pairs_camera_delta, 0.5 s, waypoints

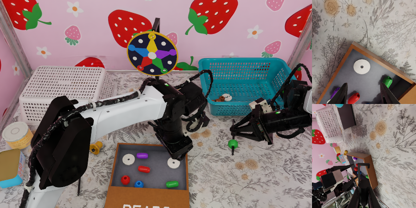R 237 78 727, -78 27 56, 53 76 37, 14. L 58 140 735, 15 65 75, 49 61 -63, 50. Camera 714, 0 -69 -73

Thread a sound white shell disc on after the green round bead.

R: position x=+0 y=+0 z=+0 rotation rx=+0.1 ry=-0.2 rz=-0.5 grip=-14 | L: position x=-3 y=+6 z=+10 rotation rx=+1.7 ry=-1.1 rz=+1.2 grip=+1
